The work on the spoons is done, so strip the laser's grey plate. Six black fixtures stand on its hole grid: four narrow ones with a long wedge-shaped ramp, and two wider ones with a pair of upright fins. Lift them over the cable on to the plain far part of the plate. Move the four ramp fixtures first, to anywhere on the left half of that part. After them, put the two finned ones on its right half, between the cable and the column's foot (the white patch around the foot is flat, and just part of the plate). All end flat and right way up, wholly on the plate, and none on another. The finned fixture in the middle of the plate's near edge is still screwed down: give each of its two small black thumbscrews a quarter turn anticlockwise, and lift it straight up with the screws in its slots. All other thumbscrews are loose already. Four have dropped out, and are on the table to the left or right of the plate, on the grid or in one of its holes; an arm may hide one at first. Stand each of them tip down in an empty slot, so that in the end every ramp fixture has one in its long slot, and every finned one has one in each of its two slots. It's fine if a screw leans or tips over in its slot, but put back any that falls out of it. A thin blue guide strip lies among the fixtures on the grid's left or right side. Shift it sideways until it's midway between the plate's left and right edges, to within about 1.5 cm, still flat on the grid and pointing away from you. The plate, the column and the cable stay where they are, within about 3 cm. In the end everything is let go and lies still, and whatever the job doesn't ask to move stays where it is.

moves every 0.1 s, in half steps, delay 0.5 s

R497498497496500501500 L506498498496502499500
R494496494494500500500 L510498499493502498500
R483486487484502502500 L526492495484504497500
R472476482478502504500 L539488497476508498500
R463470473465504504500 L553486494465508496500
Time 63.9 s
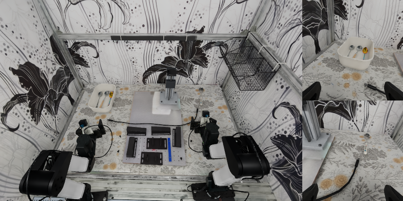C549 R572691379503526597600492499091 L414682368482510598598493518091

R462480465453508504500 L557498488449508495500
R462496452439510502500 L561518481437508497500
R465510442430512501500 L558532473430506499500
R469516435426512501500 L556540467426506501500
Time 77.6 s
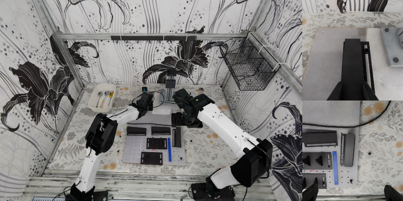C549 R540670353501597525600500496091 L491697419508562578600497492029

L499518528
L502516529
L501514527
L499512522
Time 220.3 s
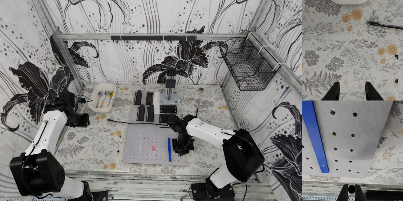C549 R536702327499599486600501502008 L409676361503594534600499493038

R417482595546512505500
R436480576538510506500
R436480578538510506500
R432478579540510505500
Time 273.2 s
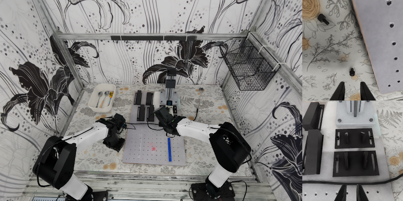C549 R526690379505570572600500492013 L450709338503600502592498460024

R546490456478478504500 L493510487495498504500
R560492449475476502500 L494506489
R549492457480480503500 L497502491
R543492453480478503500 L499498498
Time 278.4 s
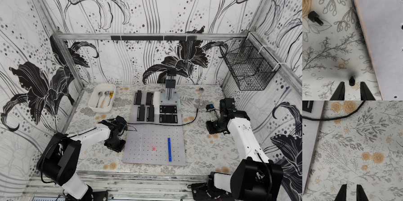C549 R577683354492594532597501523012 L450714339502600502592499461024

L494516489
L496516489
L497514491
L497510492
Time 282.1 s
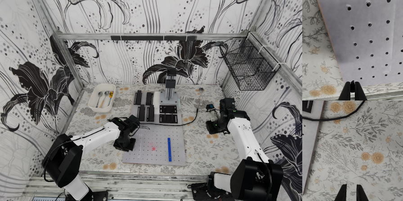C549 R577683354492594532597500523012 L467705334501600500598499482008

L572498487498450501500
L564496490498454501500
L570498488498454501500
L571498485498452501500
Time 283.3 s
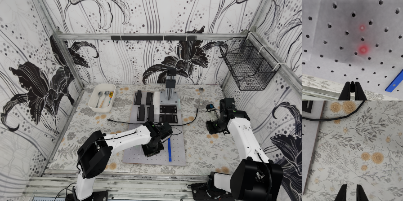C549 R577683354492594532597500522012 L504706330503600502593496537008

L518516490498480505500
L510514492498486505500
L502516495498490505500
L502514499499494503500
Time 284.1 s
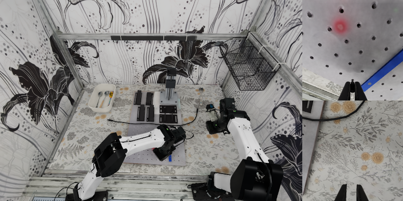C549 R577683354492594532597500522012 L515709327502600501582497557008

L494524496
L494522496
L496518495
L496516495
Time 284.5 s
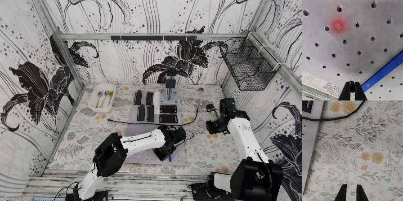C549 R577683354492594532597500522012 L516710327503600502581496558008

L494516496
L494514496
L494514494
L494512494
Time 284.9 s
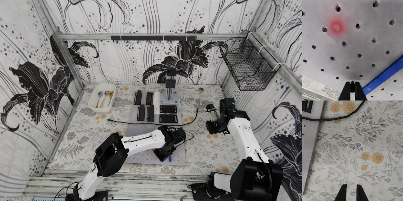C549 R577683354492594532597500522012 L516712327503600502581496558008

L494510496
L497506497
L497502497
hold
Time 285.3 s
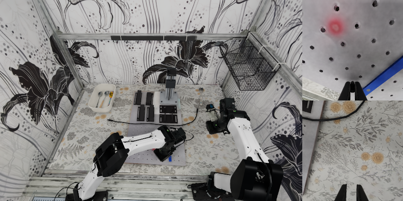C549 R577683354492594532597500522012 L516712327503600502581496558008

hold
hold
hold
L498498501500500500514
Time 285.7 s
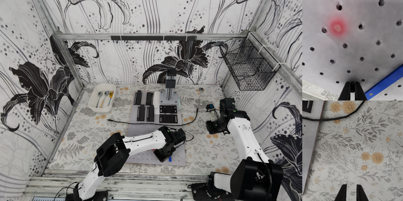C549 R577683354492594532597500522012 L515714327502600501581498559008

L498498501500500500513
L498498501500500500508
hold
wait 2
L500492500
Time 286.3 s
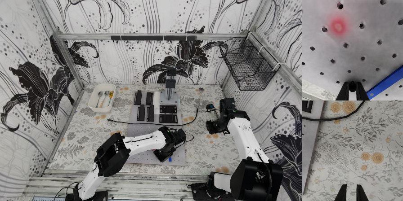C549 R577683354492594532597500522012 L515714327502600501581498559021

L500486500
L500470500
L503454501
L506438504501506497500
L510426505502510495500
L508434504502524495500
L502446499501534496500
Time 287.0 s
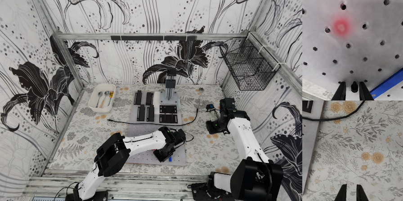C549 R577683354492594532597500522012 L514714326500600500581500559021

L502458499501546496500
L506462500500554494500
L511464502501558491500
L512468504500560489500
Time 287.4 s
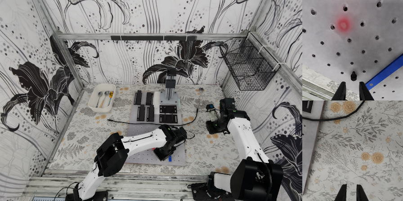C549 R577683354492594532597500522012 L515708326500600500583501556021

L511472502499562492500
L512472504499562492500
L513472506499562492500
L512478504499562492500
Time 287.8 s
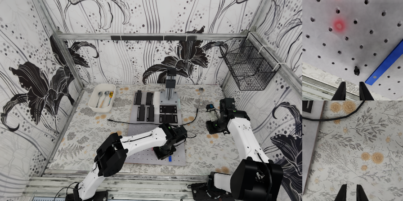C549 R577683354492594532597500522012 L514706325498600498593503537021

L510484505498562494500
L508486506498562494500
L511488507498562494500
L509494507499562496500
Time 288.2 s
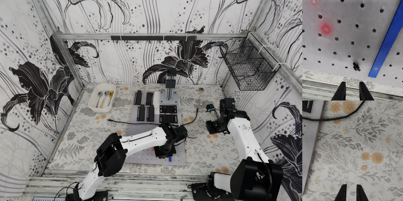C549 R577683354492594532597500522012 L514705325498600497599502514021

L509496507499562496500
L509498507499562496500
L509498507499562498500
L509498507499562498500
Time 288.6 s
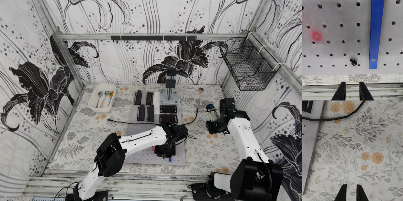C549 R577683354492594532597500522012 L515703325499600495598501482021

L511496507499564498500
L509496507499564498500
L509496507499564498500
L509498507500564500500
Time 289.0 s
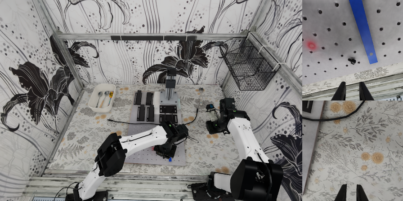C549 R577683354492594532597500522012 L515703324497600494589500455021

L509498507502562499500
L510498509502562499500
L507498508502564499500
L511498507502564499500
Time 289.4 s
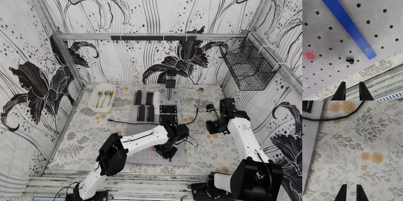C549 R577683354492594532597500522012 L515702324495600493573499432021

L511498507502564499500
L511498507504564499500
L511498507504564499500
L511498507504564499500
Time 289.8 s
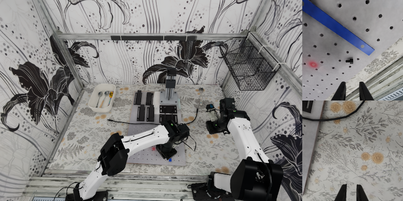C549 R577683354492594532597500522012 L514702324493600493552498414021

L511498507502564499500
L511498507501564497500
L511498507501564497500
L513498506503564497500
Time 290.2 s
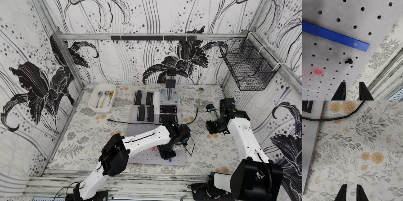C549 R577683354492594532597500522012 L514702324490599495525498403021

L513498506504564499500
L513498506503564497500
L513496506503562497500
L513496506503562497500
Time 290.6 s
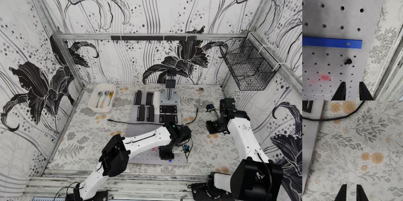C549 R577683354492594532597500522012 L514702324488599497497497400021

L515492507504564494500
L517488507504564492500
L517486507506564492500
L518478509507564489500
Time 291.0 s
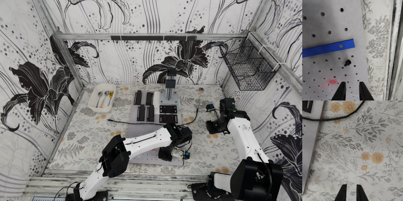C549 R577683354492594532597500522012 L514703324486599500469496405021

L520476508510558492500
L522474507513554495500
L522480509522542501500
L518488509525530506500
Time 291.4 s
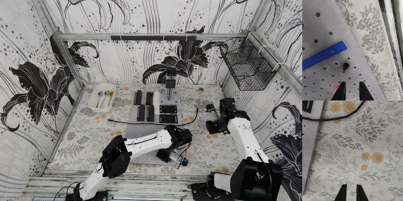C549 R577683354492594532597500522012 L513706324484599502444493418021

L514490510525520506500
L511496513526512508500
L508504516527508512500
L507508514522504509500
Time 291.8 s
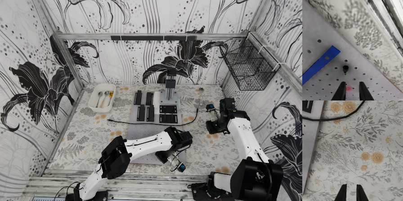C549 R577683354492594532597500522012 L513706324483598509425494434021

L507510513518502509500
L507506513515500505500
L508500512511498502500
L510496509508498499500
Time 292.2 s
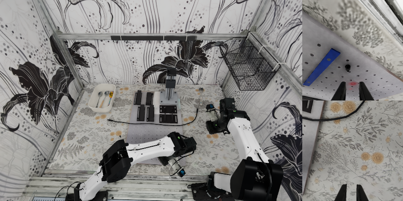C549 R577683354492594532597500522012 L514705324480595522420497440021

L511496507
L510496505
L510496503
L510498503
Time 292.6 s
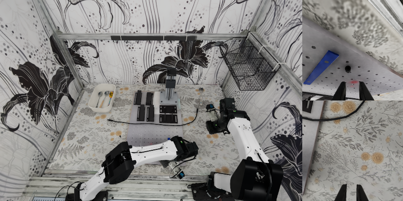C549 R577683354492594532597500522012 L513707324475593528419496441021

L507500502
L504502501
hold
hold
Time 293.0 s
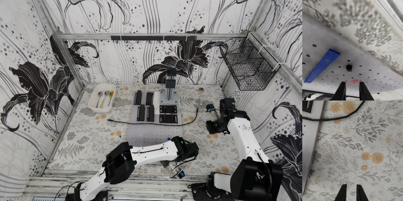C549 R577683354492594532597500522012 L514707325475592530420498440021

hold
L500502500
L500506500
L502516499
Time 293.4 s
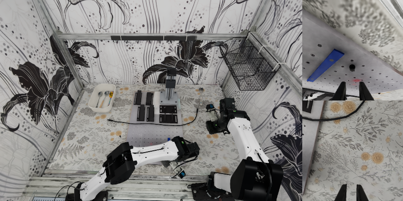C549 R577683354492594532597500522012 L515707325475592531420499440021

L502522499
L502526499
L499528498
L499528498
L499528498
L499524498
L497522499
L497520499
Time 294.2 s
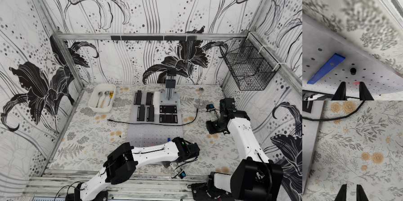C549 R577683354492594532597500522012 L515709325476592531420499440021

L497516499
L497514499
L497512499
L497510499
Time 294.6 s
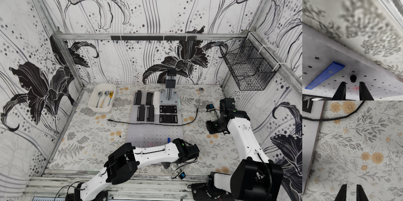C549 R577683354492594532597500522012 L515711325476592531420499440021

L495510498
L495510498
L496508499
L500504500
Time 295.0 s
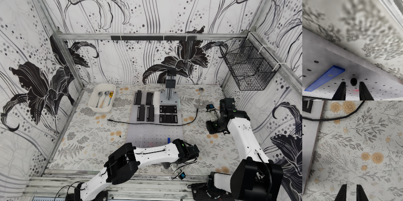C549 R577683354492594532597500522012 L516712325476592531420499440021

hold
hold
hold
hold
L500500500498502501495
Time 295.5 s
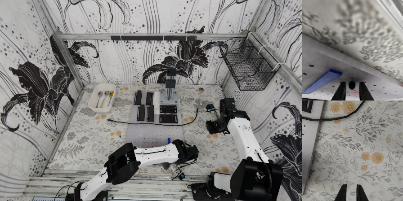C549 R577683354492594532597500522012 L515713325476592531420499440021

L500500500498502501495
L499500498498502501494
L500500500498502501494
L500500500500500500494
L500500500500500500495
L499500498500500500495
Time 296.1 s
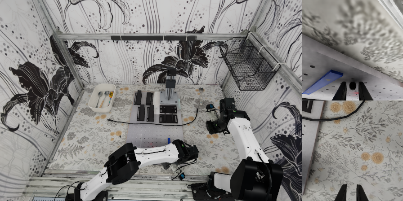C549 R577683354492594532597500522012 L515713325476592531420499440016

L500500500500500500495
L500500500500500500495
L500500500500500500495
L500500500500500500507
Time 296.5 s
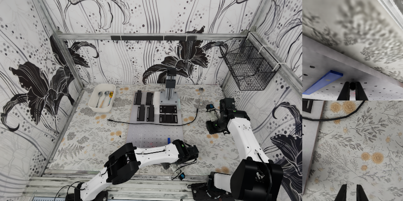C549 R577683354492594532597500522012 L515713325476592531420499440009

L500496500497500499500
L499492498494500496500
L499480498486502490500
L501468497478502485500
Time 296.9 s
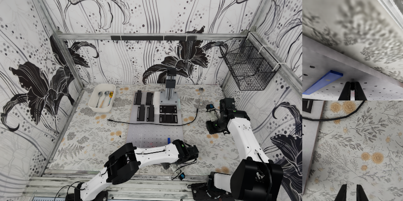C549 R577683354492594532597500522012 L515713325476592531420499440008

L502452495465500474500
L502436495458500466500
L503424497459498461500
L508418497460498459500
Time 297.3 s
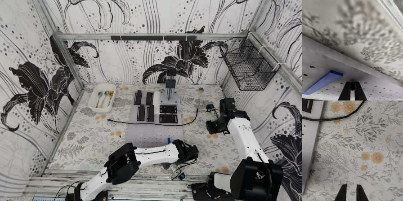C549 R577683354492594532597500522012 L515713325476592531419498441008

L502428506463490460500
L496440512466484463500
L485450531472474468500
L479454541477466470500
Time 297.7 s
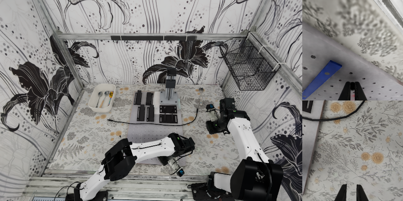C549 R577683354492594532597500522012 L514710326485598513421496439008

L477458550481460471500
L479460556486454471500
L481458560489452468500
L484458563491450467500
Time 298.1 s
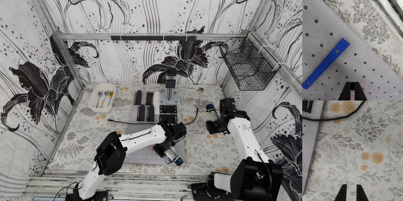C549 R577683354492594532597500522012 L512704330499600496426496433008

L485456565492448467500
L488454568494448466500
L489454570496448465500
L487454570498448465500
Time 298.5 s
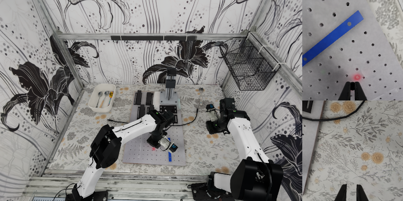C549 R577683354492594532597500522012 L506704340509599487442495418008

L487452572500448464500
L488452574504450465500
L489450578506450464500
L490448580508450463500
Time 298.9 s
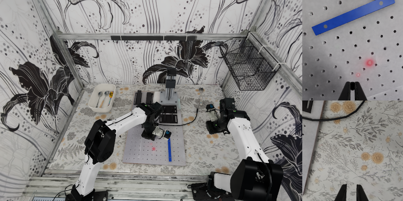C549 R577683354492594532597500522012 L501703350520597487463495407008

L489446584510448463500
L488446585513448464500
L486444588515448463500
L487442589517448464500
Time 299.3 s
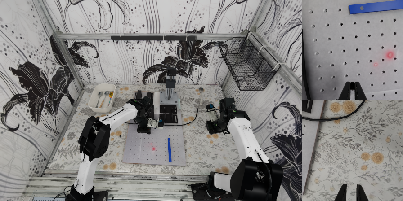C549 R577683354492594532597500522012 L495703362534594492491495401008

L486440594519448464500
L485436595522448465500
L483434597526448465500
L481432598529448467500
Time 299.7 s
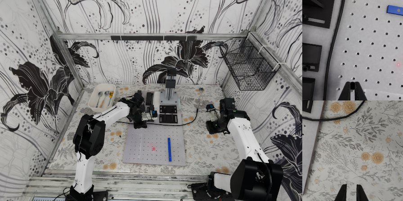C549 R577683354492594532597500522012 L489704373544590503517495402008

L481430602531448468500
L476428606532446470500
L473428609535444473500
L468430609536444475500
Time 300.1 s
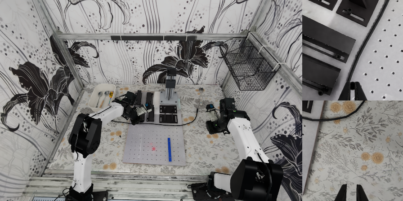C549 R577683354492594532597500522012 L484704384550585518542495409008

L466434607536444477500
L462438609536442477500
L459446608535442479500
L457456606534442482500
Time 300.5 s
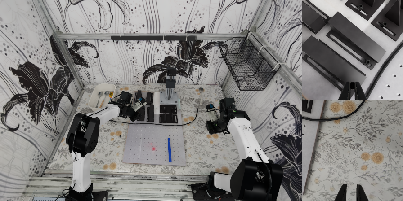C549 R577683354492594532597500522012 L480703395551578537562496422008

L454466603535442484500
L454460605535442485500
L459458599537448485500
L464456596538454487500
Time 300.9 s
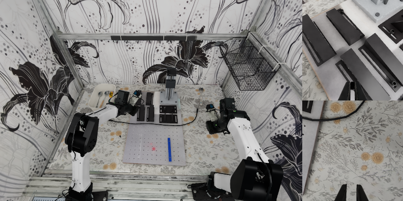C549 R577683354492594532597500522012 L475698408544568558580499440008

L473470575534464488500
L483480559530474489500
L490474544526482491500
L498472537523488492500
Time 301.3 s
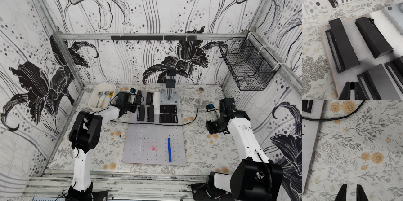C549 R577683354492594532597500522012 L470702419530563572592501461008

L502472531521492493500
L505476526519494493500
L504476524519494493500
L504474522517494494500
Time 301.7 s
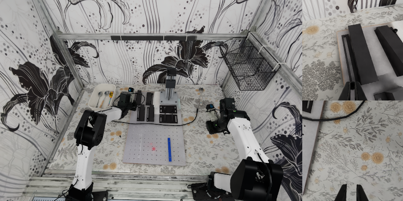C549 R577683354492594532597500522012 L467707425521558579596501473008

L505476521517496494500
L509482518515496495500
L509482518514496493500
L510482516514496493500
